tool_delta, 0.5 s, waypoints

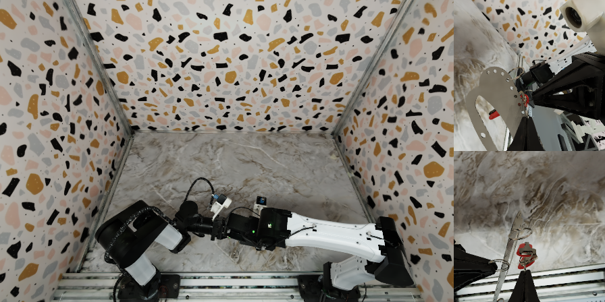R 98 725 251, -2 93 36, 98 8 -16, 2. L 52 739 268, 99 5 -14, -4 -82 -57, 2. Camera 875, 1 76 64, 100 -2 0

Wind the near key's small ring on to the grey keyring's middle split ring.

R500501503500507501498 L497503510500501490498
